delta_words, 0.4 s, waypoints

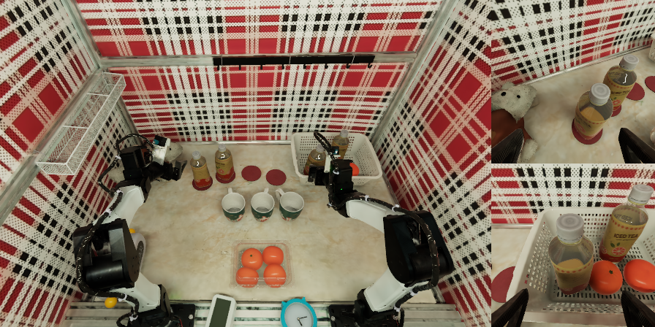R 289 737 591, 2 42 91, 100 0 -3, 94. L -278 677 589, 36 42 83, 91 1 -40, 94. Camera 898, -1 77 64, 100 2 0

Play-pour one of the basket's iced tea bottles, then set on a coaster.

R left 3 down 12 away 26 L down 1 open 1
